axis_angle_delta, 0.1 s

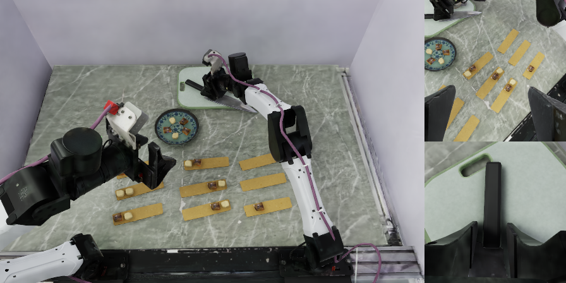R 611 -11 27, 48 74 -46, 84 -54 0, 36. L 167 99 351, 67 -67 -32, -67 -73 13, 88. Camera -179 6 955, 52 -3 -85, -2 -100 3

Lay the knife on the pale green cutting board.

right position: -0.1 -0.1 2.4; rotation: -0.10 0.79 -0.61 0.9; gripper: 3.6
left position: 0.0 0.0 0.0
